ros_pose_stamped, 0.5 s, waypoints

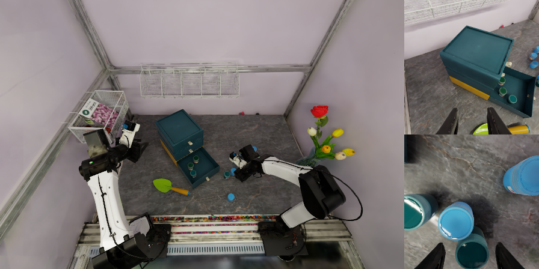R 276 -157 36, 24 19 -95, 63 -77 0, 53. L 281 306 331, 75 -42 -51, -48 -88 1, 34. Camera -126 70 891, 62 -2 -78, -2 -100 1
right_pose: {position: {x: 0.2755, y: -0.1566, z: 0.0361}, orientation: {x: -0.931, y: -0.332, z: -0.146, w: 0.050}}
right_gripper: {position: 0.0533}
left_pose: {position: {x: 0.2810, y: 0.3060, z: 0.3305}, orientation: {x: 0.841, y: -0.214, z: 0.481, w: 0.127}}
left_gripper: {position: 0.0338}

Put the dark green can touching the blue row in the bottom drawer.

right_pose: {position: {x: 0.2762, y: -0.1567, z: 0.0298}, orientation: {x: -0.931, y: -0.332, z: -0.141, w: 0.048}}
right_gripper: {position: 0.0510}
left_pose: {position: {x: 0.2810, y: 0.3059, z: 0.3305}, orientation: {x: 0.841, y: -0.214, z: 0.481, w: 0.127}}
left_gripper: {position: 0.0341}
